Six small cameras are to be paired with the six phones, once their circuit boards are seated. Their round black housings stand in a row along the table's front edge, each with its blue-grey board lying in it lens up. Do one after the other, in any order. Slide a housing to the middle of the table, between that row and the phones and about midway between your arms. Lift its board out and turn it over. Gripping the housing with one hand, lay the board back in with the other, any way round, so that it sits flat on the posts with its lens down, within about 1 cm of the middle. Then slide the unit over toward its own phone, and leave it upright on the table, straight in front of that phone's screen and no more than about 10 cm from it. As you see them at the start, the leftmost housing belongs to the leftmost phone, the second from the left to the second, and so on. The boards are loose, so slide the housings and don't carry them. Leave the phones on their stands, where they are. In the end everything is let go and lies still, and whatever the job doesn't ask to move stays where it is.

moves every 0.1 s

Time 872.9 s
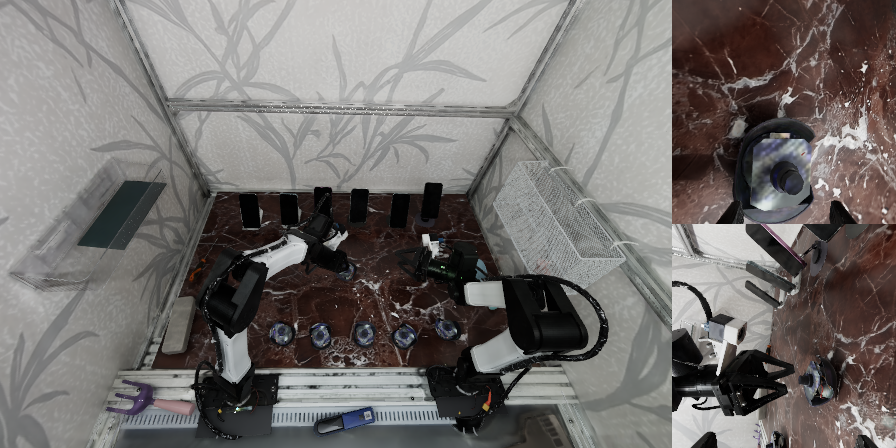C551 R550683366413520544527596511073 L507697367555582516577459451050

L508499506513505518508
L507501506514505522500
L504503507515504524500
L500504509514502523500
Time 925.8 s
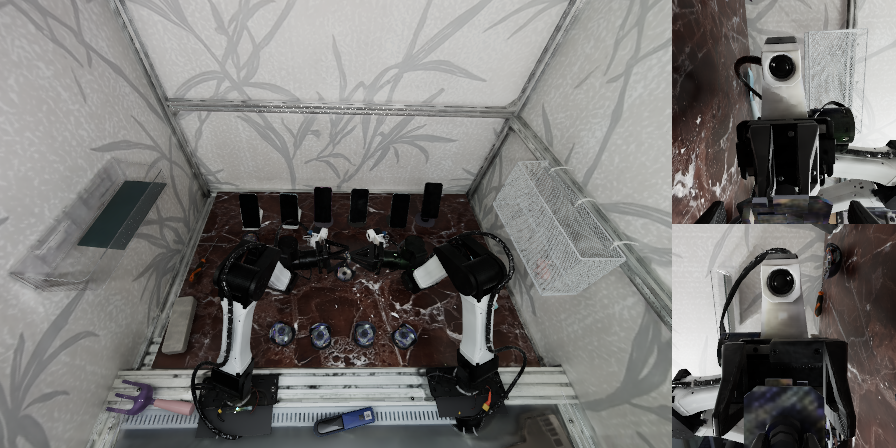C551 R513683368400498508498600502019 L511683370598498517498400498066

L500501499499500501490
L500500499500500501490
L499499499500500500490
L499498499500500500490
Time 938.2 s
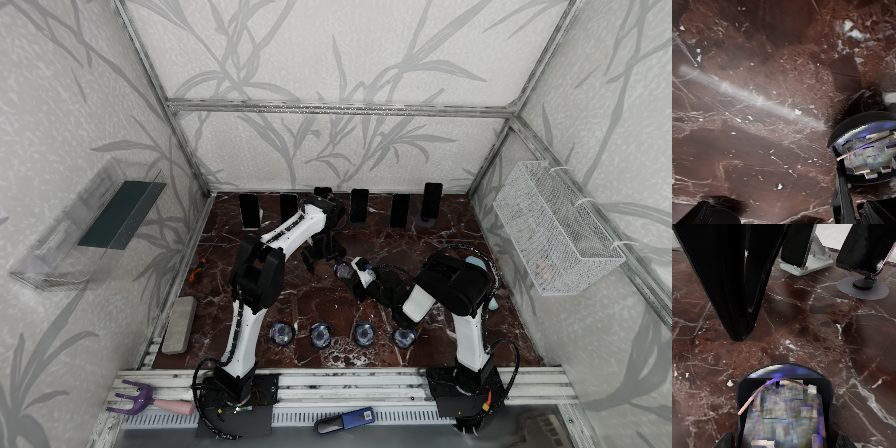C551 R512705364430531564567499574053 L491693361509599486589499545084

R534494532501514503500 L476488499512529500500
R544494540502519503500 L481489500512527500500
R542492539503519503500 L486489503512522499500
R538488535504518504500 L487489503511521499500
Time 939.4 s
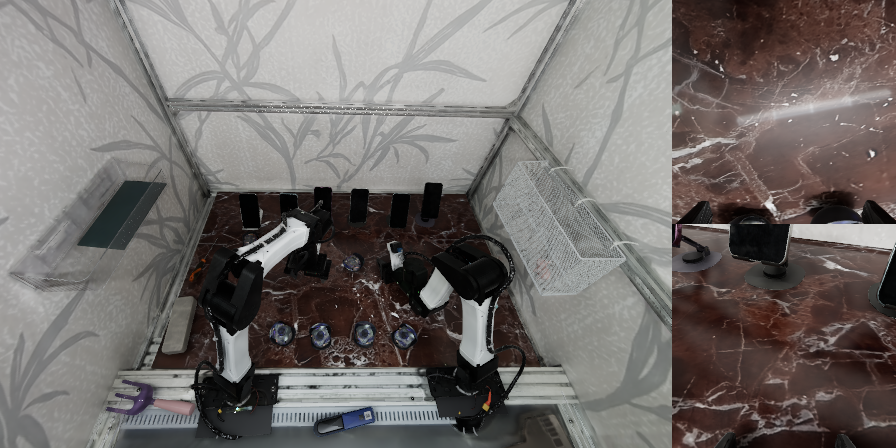C551 R548711385466538586593499538052 L481693351504599490598494482084

R541472528511516505500 L487491502511520499500
R542472527512516505500 L487491502511520499500
R540472525512515505500 L487492501511519499500
R543472524512516504500 L487492501511519499500
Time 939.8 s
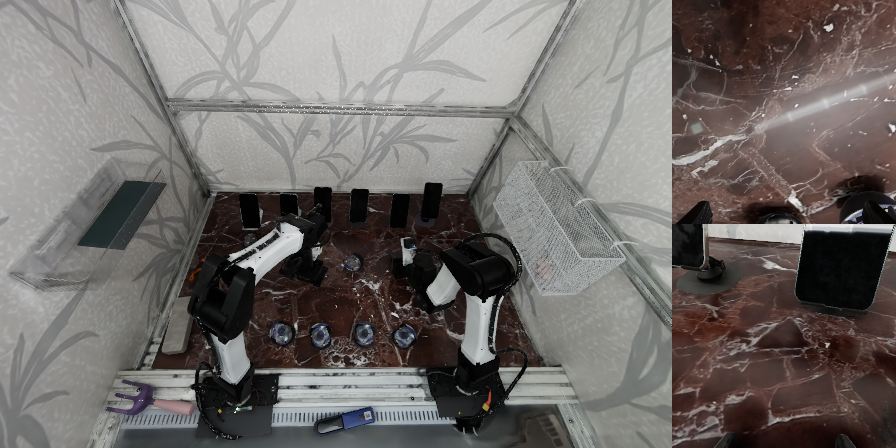C551 R559711389477538590597499525052 L478693349504600492594494466084

R545472523512516504500 L487492501511520499500
R543472521512516504500 L488492502510519499500
R545473520512516504500 L487492502510520499500
R546473518512516503500 L487493501511521499500
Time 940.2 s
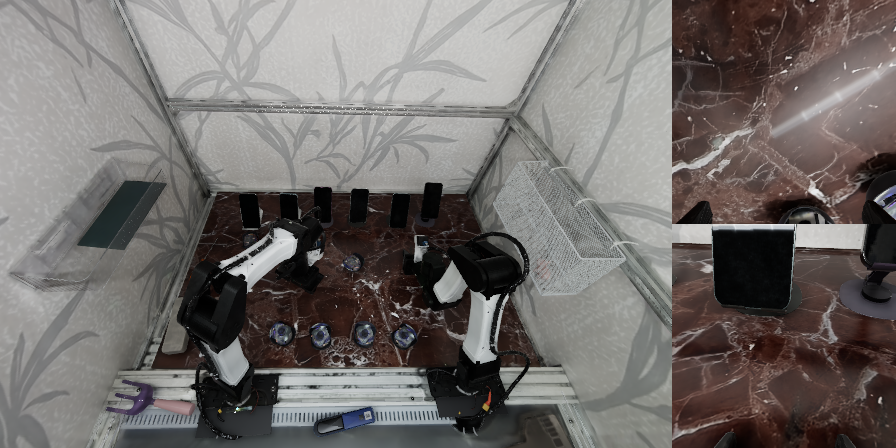C551 R572711392491538592599498511052 L475693346504600494586494449084

R544473517512515502500 L488493501510519499500
R544478520510515502500 L488493498510522500500
R544482524509515501500 L488494497510524499500
R533482523509511501500 L490495498509519500500
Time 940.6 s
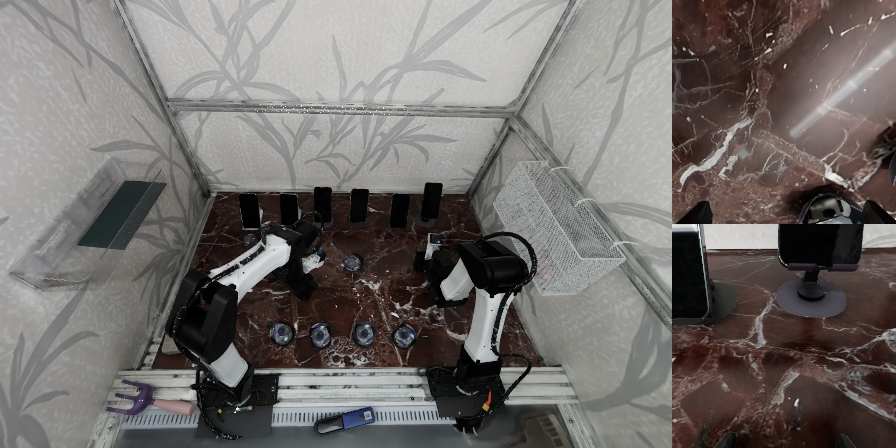C551 R586711395505538592600498495052 L472693342503600496571495430084

R523484526508508501500 L493496495509520499500
R514487526506505500500 L496498492509523499500
R510485528507504500500 L495500485508527500500
R508484527508503501500 L496500484508529500500
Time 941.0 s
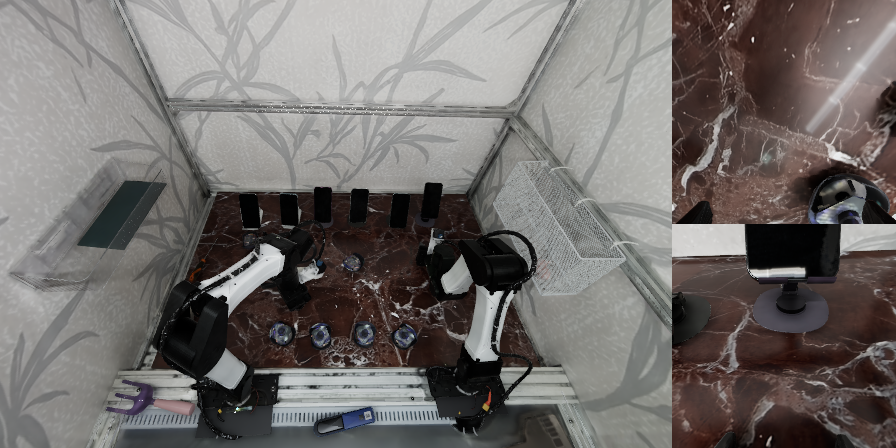C551 R589711400509538592600498491052 L469694336503600496555495416084

R507484520508503501500 L497500485508531500500
R507484516508502501500 L496501485507531500500
R507484513508502500500 L495501485507531500500
R507484512508502500500 L495501484507531500500
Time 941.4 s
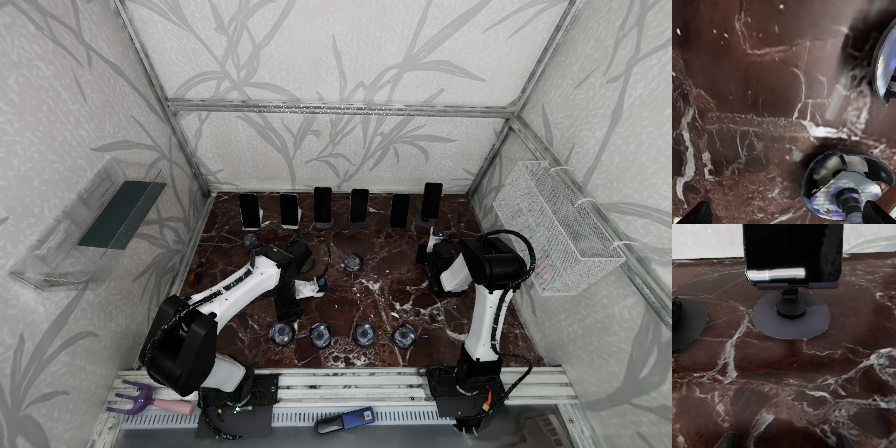C551 R589711402509538592600498491052 L468695329501600496528496404084

R507484512508502501500 L495502483507531499500
R507484512508502501500 L495502483506531499500
R506484511507502501500 L495503484506529500500
R503484509507501500500 L496502486505526500500
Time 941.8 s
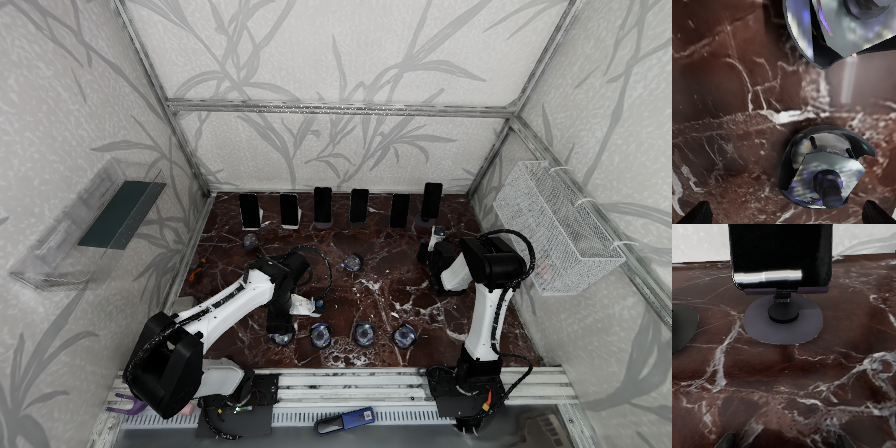C551 R591711403511537592599498489052 L466697321500600497499497400084

R500485507506500500500 L496502487505522500500
R499485506506500500500 L496502490505519500500
R499486506506500500500 L496502492504517500500
R500488504505500500500 L497502493504515500500
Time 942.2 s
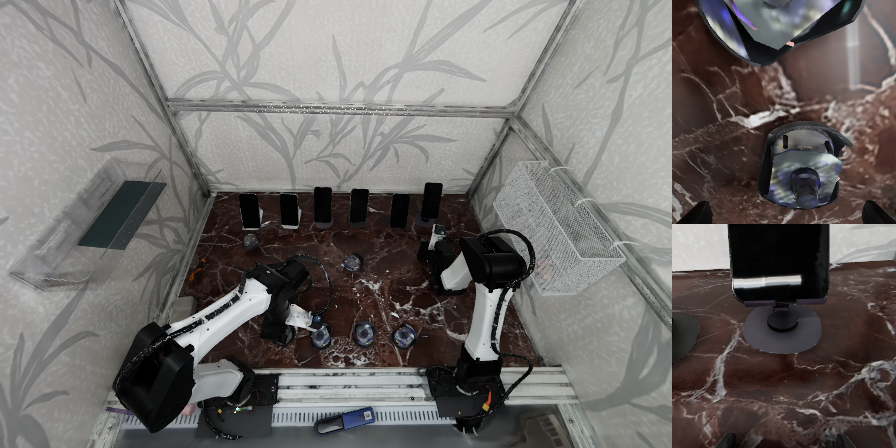C551 R591709404511534593599499489052 L465698317499600497481497402084

R499491503504500500500 L497502494504514499500
R500495501 L498501496504510499500
R500497501 L498502497504509499500
L498503496503508500500
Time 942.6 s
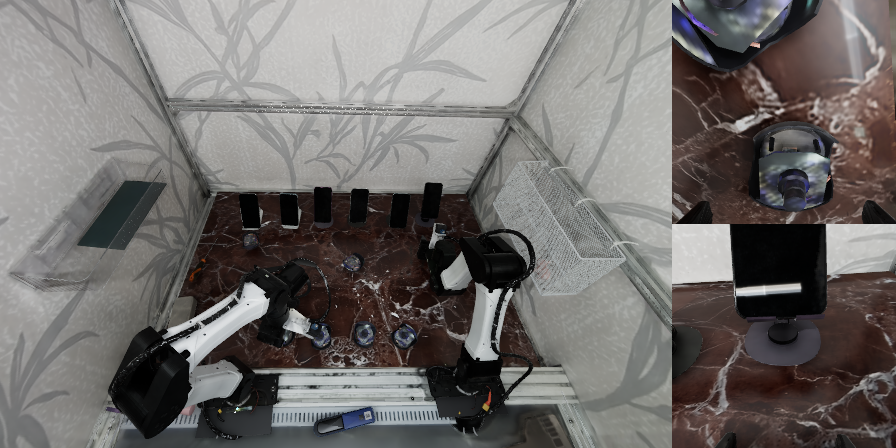C551 R591707405511532594599499489052 L464699315498600497471497404084

L498503497503507500500
L499501499503505500500
L499500502504503499500
L499500502504502499500
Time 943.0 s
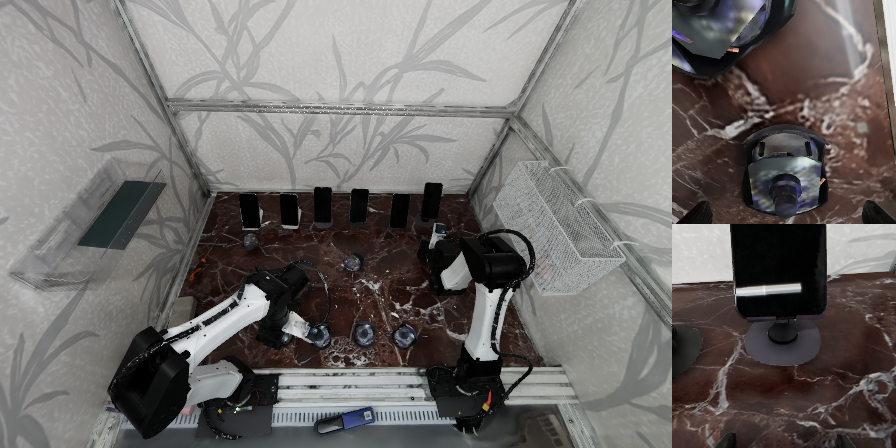C551 R591707405511531594599499489052 L464699314498600497467496406084

L499500502504501499500
L499500502504500499500
L500499503503500499500
L501499503
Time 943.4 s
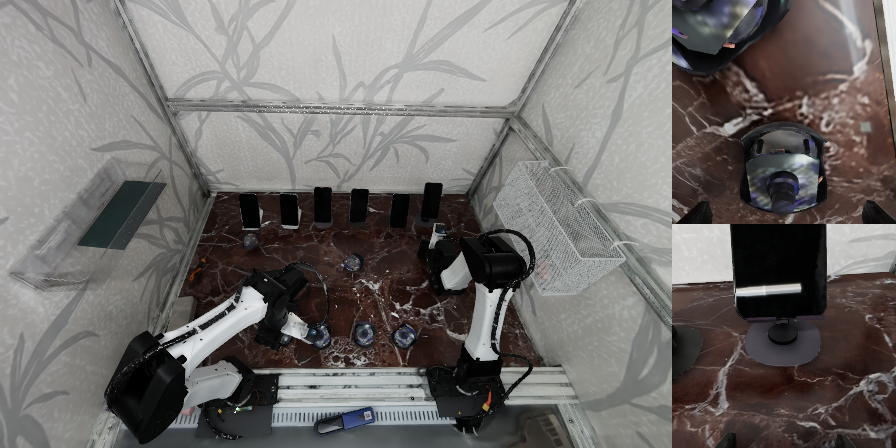C551 R591707405511531594599499489052 L464699314498600498466498406084

L501500503
L501500502
hold
hold
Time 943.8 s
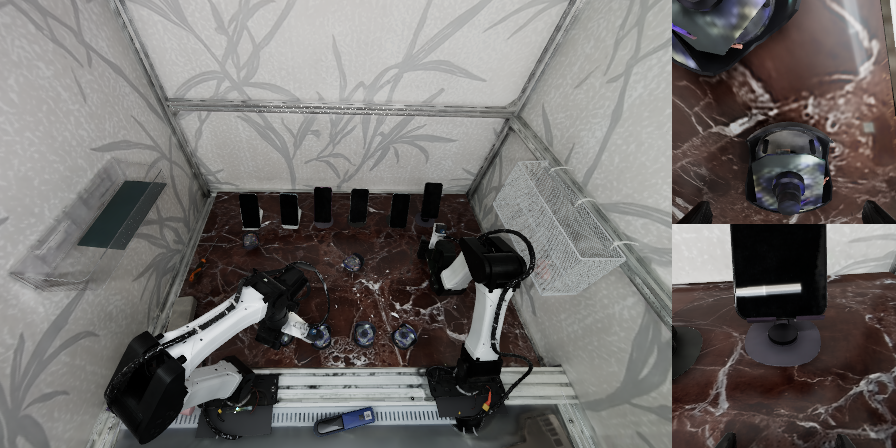C551 R591707405511531594599499489052 L464699315498600500466499406084

hold
hold
R495495491498501501533
R490490483497501501533
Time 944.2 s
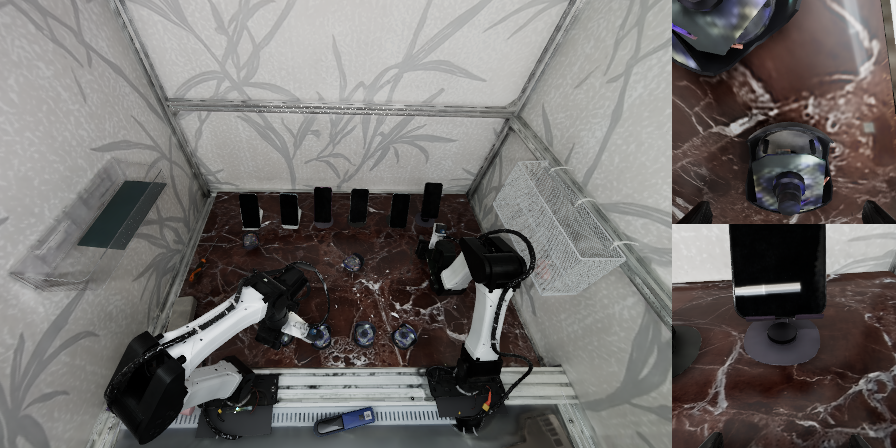C551 R591707405511532594599499489066 L464699315498600500466499406084

R487481470494505503518
R484474461491508505500
R478470461489512508500
R475472463487515509500
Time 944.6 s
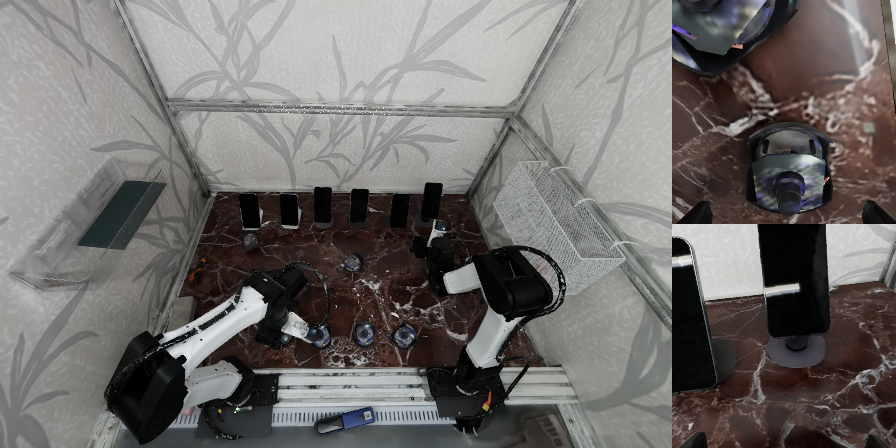C551 R583692396514534593599504484084 L464699315498600500466499406084

R472492466483516509500
R471508469480516508500
R473517471480517506500
R473521471480517504500
